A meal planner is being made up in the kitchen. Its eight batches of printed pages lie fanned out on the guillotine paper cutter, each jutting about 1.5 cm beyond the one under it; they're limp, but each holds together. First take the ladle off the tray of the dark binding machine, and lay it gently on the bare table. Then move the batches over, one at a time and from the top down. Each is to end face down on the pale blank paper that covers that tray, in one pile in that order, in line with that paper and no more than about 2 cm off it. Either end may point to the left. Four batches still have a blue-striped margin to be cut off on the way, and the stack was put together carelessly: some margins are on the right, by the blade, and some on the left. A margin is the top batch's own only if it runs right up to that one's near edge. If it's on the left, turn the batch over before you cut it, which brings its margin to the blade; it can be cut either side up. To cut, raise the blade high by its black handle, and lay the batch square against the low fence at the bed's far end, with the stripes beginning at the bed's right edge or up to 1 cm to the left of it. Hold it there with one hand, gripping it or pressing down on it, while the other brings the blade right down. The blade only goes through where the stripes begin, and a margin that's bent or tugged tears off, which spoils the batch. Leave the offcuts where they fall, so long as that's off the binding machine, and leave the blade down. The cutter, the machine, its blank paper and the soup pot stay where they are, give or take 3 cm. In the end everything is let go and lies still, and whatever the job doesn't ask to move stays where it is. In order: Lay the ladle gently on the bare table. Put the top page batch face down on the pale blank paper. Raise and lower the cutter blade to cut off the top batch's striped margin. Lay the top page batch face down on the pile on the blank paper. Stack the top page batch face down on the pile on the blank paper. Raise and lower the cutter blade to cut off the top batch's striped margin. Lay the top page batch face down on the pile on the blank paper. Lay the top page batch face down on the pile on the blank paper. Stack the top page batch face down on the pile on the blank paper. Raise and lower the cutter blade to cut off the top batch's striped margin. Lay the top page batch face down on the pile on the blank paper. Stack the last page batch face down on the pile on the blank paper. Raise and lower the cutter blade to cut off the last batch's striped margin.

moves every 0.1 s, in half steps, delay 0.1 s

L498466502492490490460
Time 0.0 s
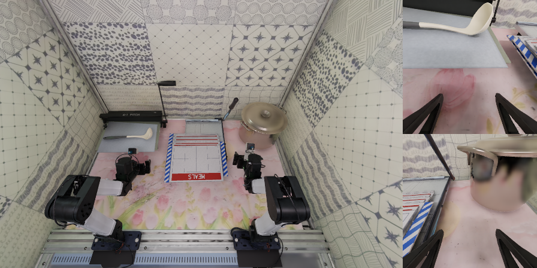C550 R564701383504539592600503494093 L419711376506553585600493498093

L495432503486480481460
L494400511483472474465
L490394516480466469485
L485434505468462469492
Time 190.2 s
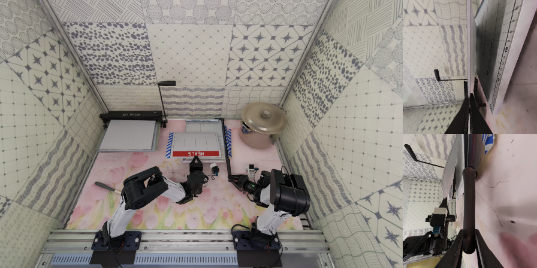C550 R540711351422528556531595497022 L497697374499508600497600491002

L496442501509498488498
L496446499509498488498
L496450499509498488498
L496450499509498488498
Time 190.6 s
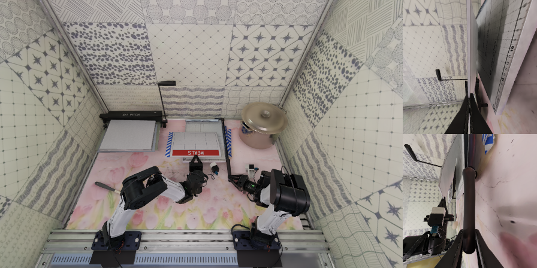C550 R540711351422528556531595497022 L496696375498508600496600492002

L498452500507498487498
L498456500507500487498
L498472500504500491498
L498490500
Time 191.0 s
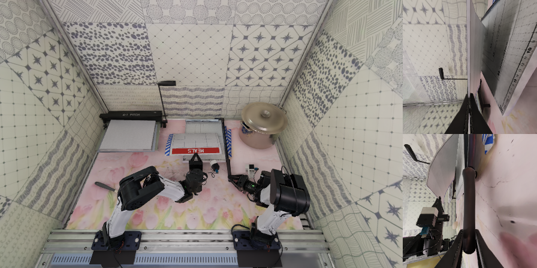C550 R540711351422528556531595497022 L496689375499504600502600496002

L498504500
L498506500
L498506500
L498506500
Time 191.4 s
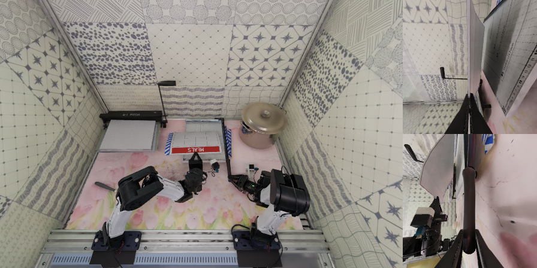C550 R540711351422528556531595497022 L496689375499504600502600496002

L498506500
L498506500
L498506500
L498506500
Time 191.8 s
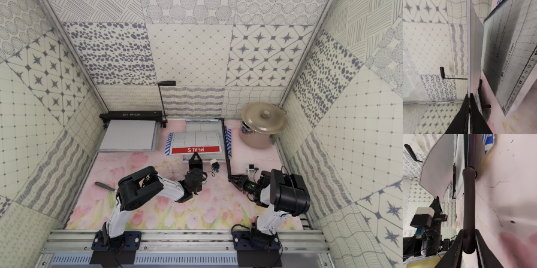C550 R540711351422528556531595497022 L496689375499504600503600496002

L498506500
L498506500
L500504500
hold
hold
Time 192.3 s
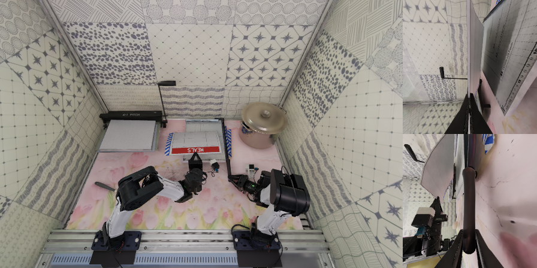C550 R540711351422528556531595497022 L496689375499505600503600495002

hold
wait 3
R500492502 L499482504503500484498
R500486500500502502500 L498464508505498466498
R500478500498502502500 L498448512508498453498
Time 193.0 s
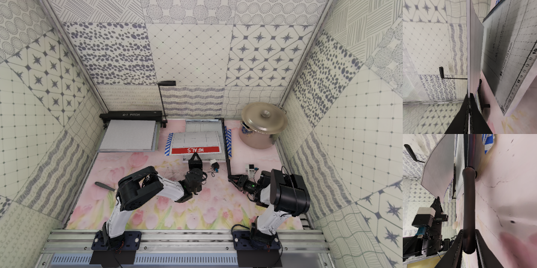C550 R540711351422528555531595497022 L496689375498505600506600495002

R500472500496502501500 L497434516508498442498
R500466502493500503500 L499428516509498439498
R500464502493500505500 L503430517509500437498
R500458502491500506500 L505436515509502437498
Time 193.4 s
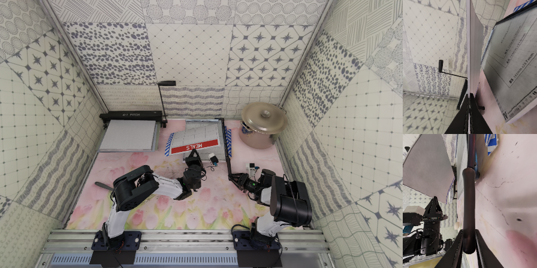C550 R540707352422529555531595493022 L494681377496502600532595499002

R500454502489500506500 L507442516507504438498
R499446504488498508500 L507446516507504438498
R497442505486498509500 L507446514507504436498
R496438507483498511500 L507450514505504436498
